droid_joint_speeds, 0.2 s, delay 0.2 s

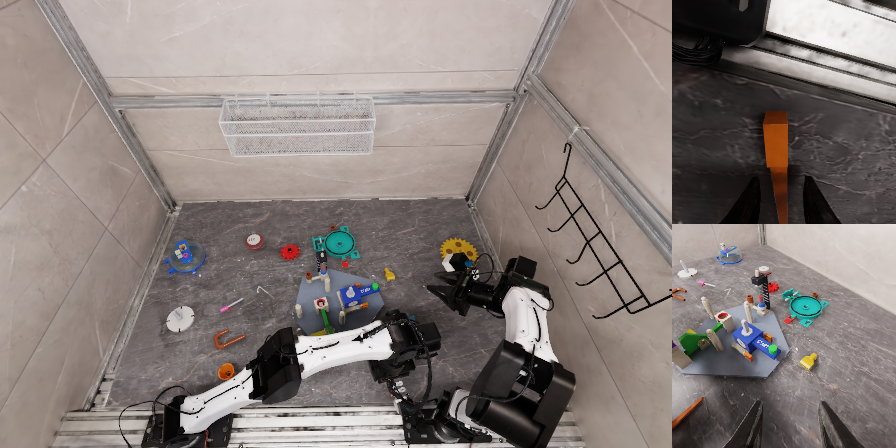R joints -32 78 53 -54 -64 -79, 285 -302 187, 54 73 -42, 80 -59 1, 40. L joints -75 149 137 -80 3 91, 116 -175 25, -6 1 -100, -24 97 2, 29. Camera -104 -50 896, 64 0 -77, -2 -100 -1

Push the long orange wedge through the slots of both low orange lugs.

[0.00, 0.00, 0.00, 0.00, 0.00, 0.00, 0.57, 0.00, -0.02, -0.05, 0.02, 0.00, 0.00, 0.69]
